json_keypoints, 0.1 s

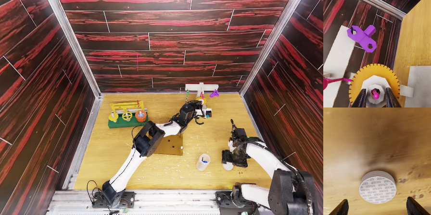R 166 -307 42, 0 1 -100, -19 -98 -1, 75. L 505 -181 148, 75 -65 -8, -31 -25 -92, 22. Camera -124 62 885, 63 0 -77, 0 -100 -1
{"right": {"points": [166.5, -308.6, 161.8, 175.3, -260.8, 42.3, 157.4, -353.7, 41.3]}, "left": {"points": [414.7, -102.7, 157.6, 498.6, -186.0, 128.2, 511.9, -175.6, 167.1]}}

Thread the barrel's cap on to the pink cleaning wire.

{"right": {"points": [166.4, -308.5, 161.8, 175.0, -261.1, 42.3, 157.3, -353.2, 41.3]}, "left": {"points": [415.1, -102.4, 156.4, 494.8, -189.2, 115.6, 515.7, -172.9, 177.9]}}
